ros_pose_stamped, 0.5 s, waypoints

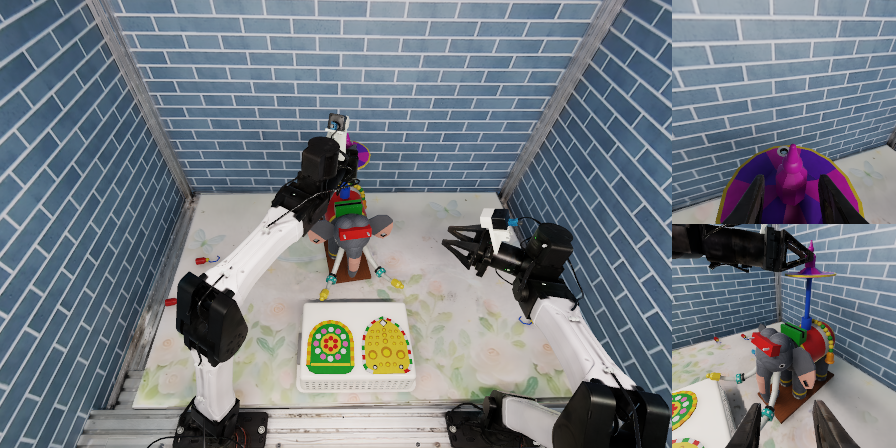R 325 -206 301, 51 86 -6, 86 -51 0, 37. L 519 30 395, 94 -32 -13, -32 -95 1, 40. Camera -123 63 882, 64 -2 -77, -1 -100 1
right_pose: {position: {x: 0.3251, y: -0.2056, z: 0.3009}, orientation: {x: -0.632, y: -0.359, z: -0.595, w: 0.342}}
right_gripper: {position: 0.0366}
left_pose: {position: {x: 0.5189, y: 0.0296, z: 0.3950}, orientation: {x: 0.742, y: -0.119, z: 0.651, w: 0.109}}
left_gripper: {position: 0.0397}

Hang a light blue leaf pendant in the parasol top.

right_pose: {position: {x: 0.3249, y: -0.2055, z: 0.3008}, orientation: {x: -0.633, y: -0.359, z: -0.595, w: 0.342}}
right_gripper: {position: 0.0367}
left_pose: {position: {x: 0.4664, y: 0.0622, z: 0.3858}, orientation: {x: 0.791, y: -0.210, z: 0.572, w: 0.040}}
left_gripper: {position: 0.0399}
